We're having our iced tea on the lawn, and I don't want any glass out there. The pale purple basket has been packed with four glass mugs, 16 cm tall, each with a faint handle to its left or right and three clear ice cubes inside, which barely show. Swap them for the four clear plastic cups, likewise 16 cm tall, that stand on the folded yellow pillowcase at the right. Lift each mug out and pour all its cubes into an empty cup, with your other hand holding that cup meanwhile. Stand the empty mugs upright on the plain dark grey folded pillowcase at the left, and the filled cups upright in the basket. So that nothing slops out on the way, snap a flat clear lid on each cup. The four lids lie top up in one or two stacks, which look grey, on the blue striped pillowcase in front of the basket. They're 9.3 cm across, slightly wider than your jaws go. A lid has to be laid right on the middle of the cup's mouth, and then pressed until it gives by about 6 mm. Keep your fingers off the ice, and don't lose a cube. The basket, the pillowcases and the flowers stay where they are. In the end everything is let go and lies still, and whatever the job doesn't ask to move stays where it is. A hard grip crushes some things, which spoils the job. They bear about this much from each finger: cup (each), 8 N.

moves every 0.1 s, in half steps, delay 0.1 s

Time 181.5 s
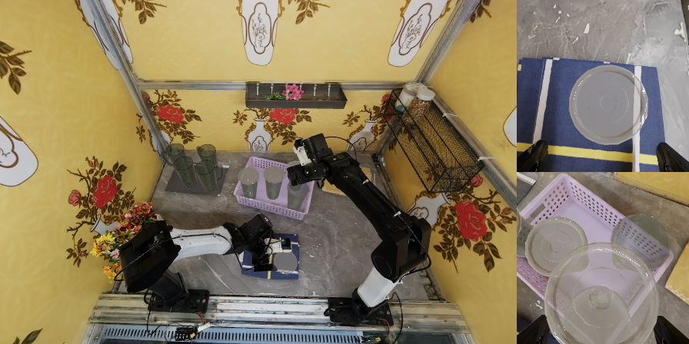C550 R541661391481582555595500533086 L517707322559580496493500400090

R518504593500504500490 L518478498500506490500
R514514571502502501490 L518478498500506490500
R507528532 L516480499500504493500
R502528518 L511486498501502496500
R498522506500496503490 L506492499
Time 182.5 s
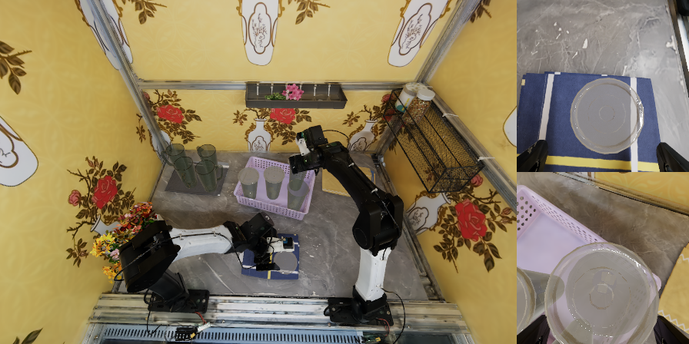C550 R545671404485583553596499528086 L519704321562578495491500400090

R499480502505498503490
R499480502505498503490
R499480502
R500482500
R500482500
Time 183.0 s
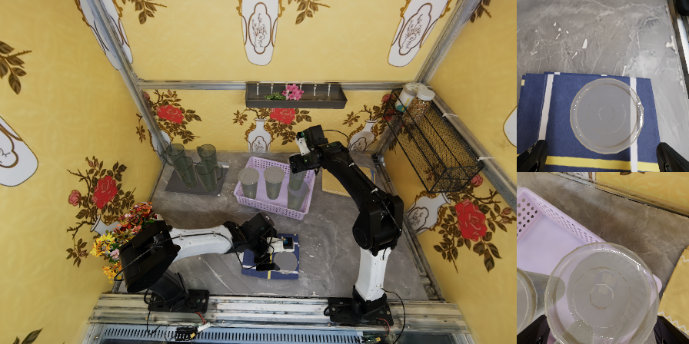C550 R545671405484583553596500529086 L519704321562578495491500400090

R500484500
R500486500
R500492500
hold
hold
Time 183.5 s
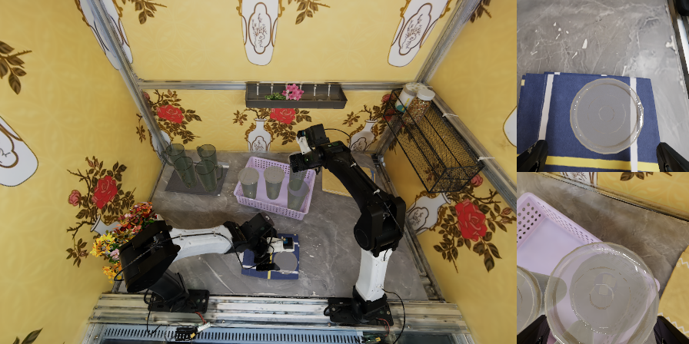C550 R545669404483582555596500529086 L519704321562578495491500400090

hold
R502504501 L498506499
R503508502 L498512499
R506514502 L498526499
R509520501 L500540497
R509524497 L502556497
R507526497 L505566496
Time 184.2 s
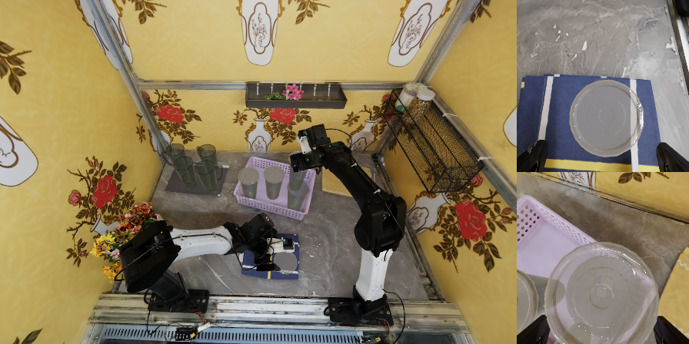C550 R546670405483581556596500529086 L520706321563577495490501401090

R504520498 L507560500
R502514497 L509548501
R501510496 L509534504
R501512496 L506532502
R500514493 L499530502
